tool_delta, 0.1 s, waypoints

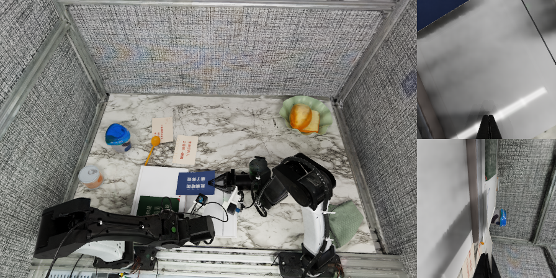R 12 863 385, -99 16 5, -16 -99 1, 1. L -45 894 248, 23 87 44, 88 0 -47, 0. Camera 933, 0 83 56, 100 0 0

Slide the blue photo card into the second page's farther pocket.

R499498503502498502499 L489496504501495502500
